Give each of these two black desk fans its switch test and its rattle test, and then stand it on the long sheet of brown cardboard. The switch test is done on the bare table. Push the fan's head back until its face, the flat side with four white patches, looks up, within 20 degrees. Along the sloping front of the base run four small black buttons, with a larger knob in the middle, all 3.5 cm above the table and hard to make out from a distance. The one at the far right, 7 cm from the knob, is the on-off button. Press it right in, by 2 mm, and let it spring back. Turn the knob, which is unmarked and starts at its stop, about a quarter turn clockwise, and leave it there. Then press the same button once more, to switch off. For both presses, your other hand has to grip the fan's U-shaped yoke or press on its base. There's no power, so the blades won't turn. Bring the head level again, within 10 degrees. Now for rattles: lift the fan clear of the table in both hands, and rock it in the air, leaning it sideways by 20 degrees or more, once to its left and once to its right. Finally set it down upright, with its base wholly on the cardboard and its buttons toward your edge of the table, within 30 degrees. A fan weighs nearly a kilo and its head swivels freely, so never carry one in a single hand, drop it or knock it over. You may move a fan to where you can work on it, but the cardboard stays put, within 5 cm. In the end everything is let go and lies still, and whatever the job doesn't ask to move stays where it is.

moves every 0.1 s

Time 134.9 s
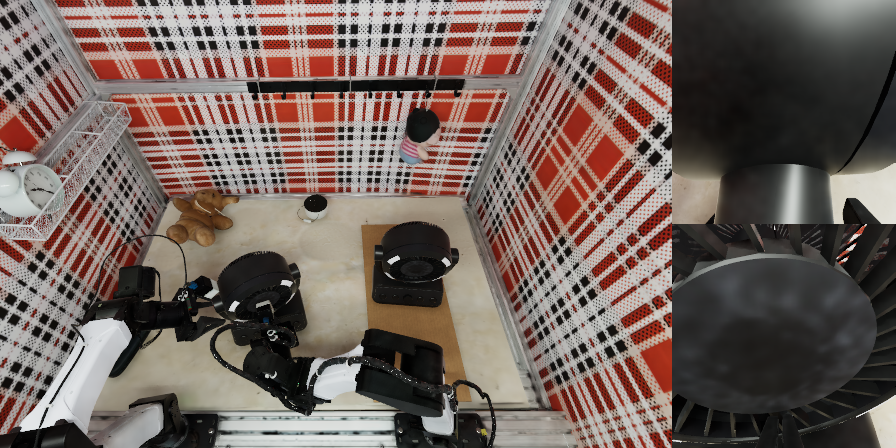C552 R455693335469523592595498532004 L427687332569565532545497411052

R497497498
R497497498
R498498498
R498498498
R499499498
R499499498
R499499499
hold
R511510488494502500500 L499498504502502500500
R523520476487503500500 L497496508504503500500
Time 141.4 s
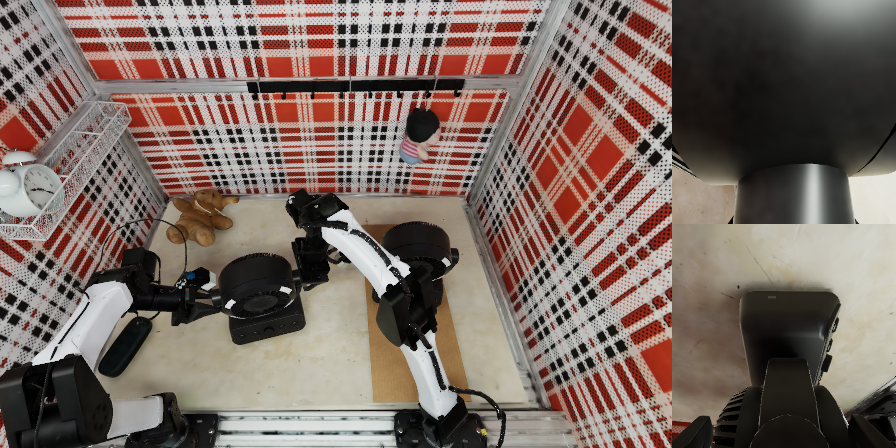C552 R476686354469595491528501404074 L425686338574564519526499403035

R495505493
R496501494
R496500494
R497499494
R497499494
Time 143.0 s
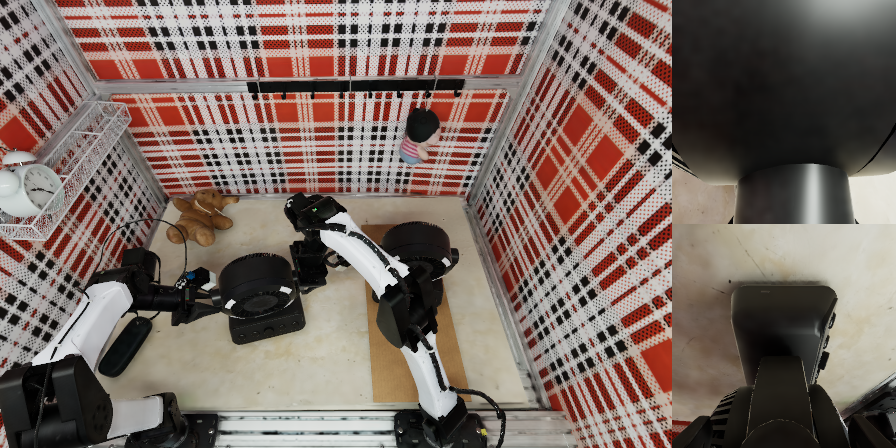C552 R474687352468594490528499404066 L425686338574564519526499403035

R500500501500500500460
R500499501501500500460
R500500501500500500464
R500500501500500500466
R500499500500500500466
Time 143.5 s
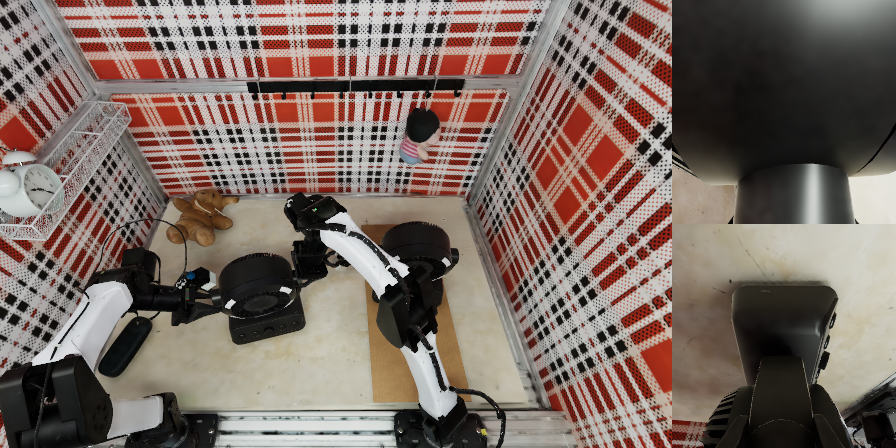C552 R474687352468594490528500404035 L425686338574564520526499403035

R500500501500500500466
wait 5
L500502499
L500502498
L500502498
R506489497505497498490 L501489501505495499490
R511478495510495496490 L503477504510489497490
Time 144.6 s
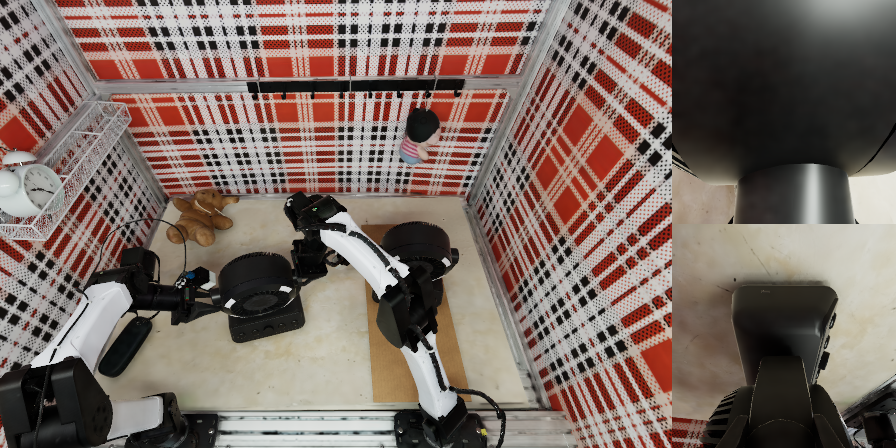C552 R474686353467594491529501404035 L425686338574564521526501404035

R524468491514494493490 L515472500515486495490
R536462486516494490490 L527473498517486492490
R547466482515496486490 L533479500518485489490
R550472481513498484490 L534484504518484487490
R551478484514497484490 L535486508520483486490
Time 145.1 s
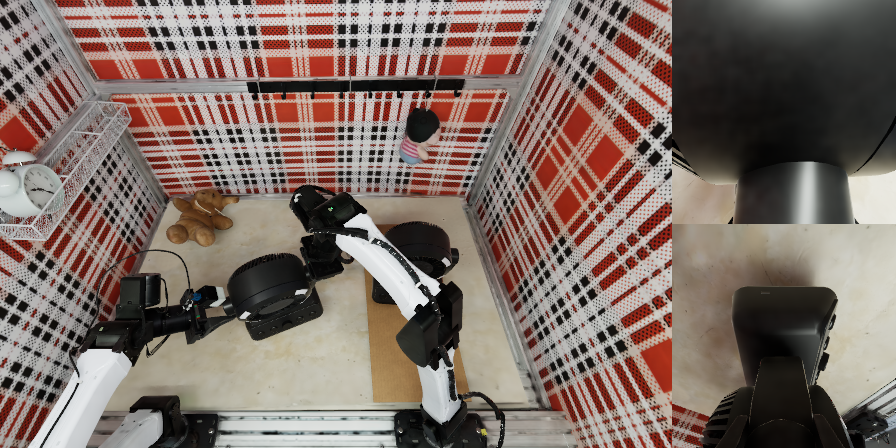C552 R486672348476597507539516410035 L439678329576551540537516409035

R551479487515497484490 L536483513523481485490
R552477489516497485490 L540478515526482483490
R551473491518497485490 L542471515529483481490
R546474493518496487490 L541474513527485482490
R541477494517496488490 L540478510525487483490
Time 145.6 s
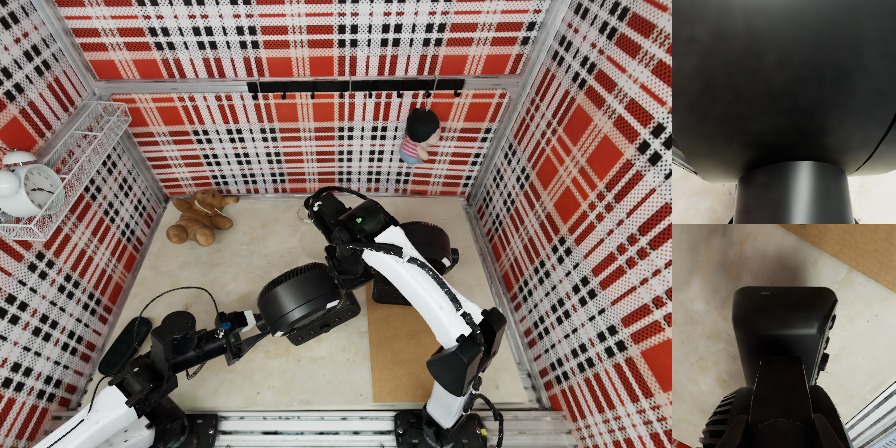C552 R504663340492598519545521413035 L460680322582531547542521412035

R531482497515496491490 L533489508520490488490
R523486500513496493490 L528500506515492493490
R511490504511496496490 L513499508513492496490
R501493507509495499490 L502498510511491498490
R494495509508495502490 L494499511510491500490
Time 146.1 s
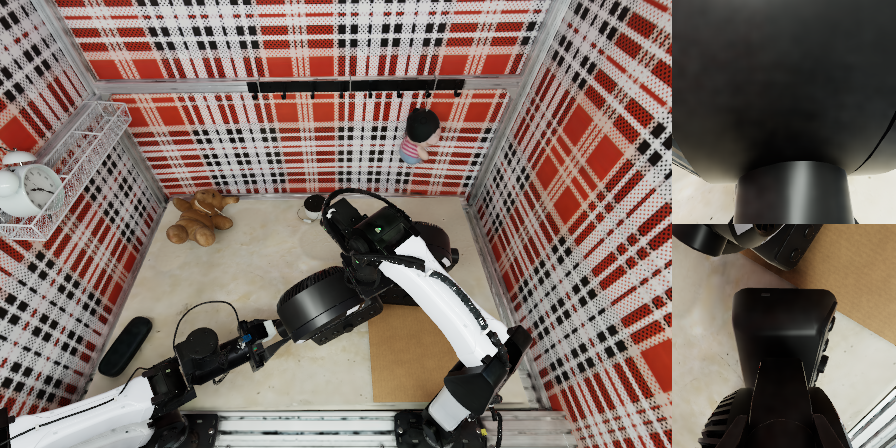C552 R513660337501597526547522415035 L470681320584522549544523413035

R493495509507496502490 L493499511509492500490
R494495508507496502490 L493499511509492500490
R494495508507496502490 L494498511509492500490
R495495508506497502490 L494498510508493501490
R497495506505498502490 L495496509507494501490
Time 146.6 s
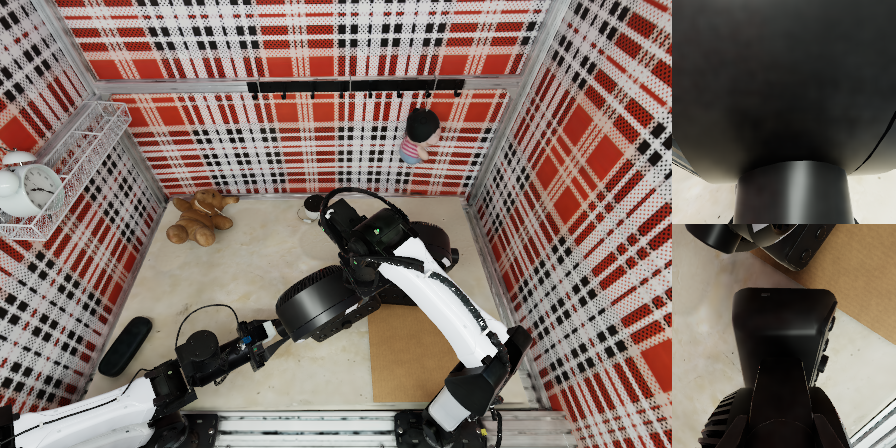C552 R512660338500596529550525417035 L469682321583520552547527416035

R498495503504499502490 L496496507506495500490
R499497501 L497497505504496500490
L498498504502497500490
L498499504
R502502500 L498500503
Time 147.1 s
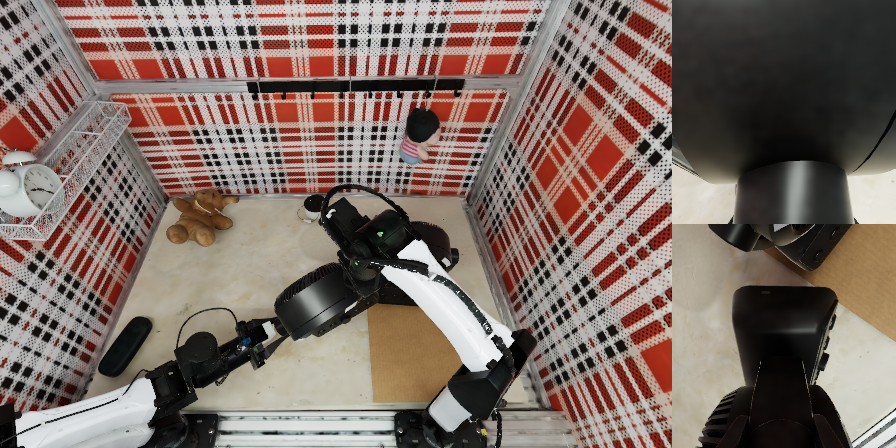C552 R511658339498594533552529420035 L469681322582518555548530418035

R502502499 L498500503
R501502499 L499500502
R501502499 L499500502
R501502499 L499500502
R501502499 L499500502
R501501499 L499500502
R498506498495501508490 L497512497494502510490
R495510497492500516490 L496525491488505520490
R501516494489501522490 L497519489484508526490
R506517492488502526490 L498513489483509530490
R507518490487503529490 L498506489483511533490
